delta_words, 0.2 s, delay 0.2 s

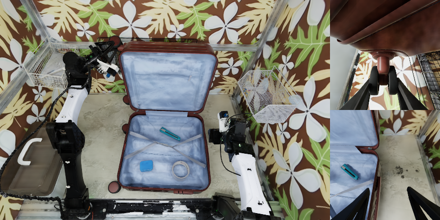R 265 713 427, -8 69 72, 100 3 8, 73. L -229 413 690, 79 -30 53, 0 88 48, 46. Camera 899, 1 79 62, 100 -1 0

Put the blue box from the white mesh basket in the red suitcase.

R right 50 up 14 away 24 tipaway 2 cw 13 tipright 2 open 1 L left 2 up 8 near 49 tipnear 14 close 8
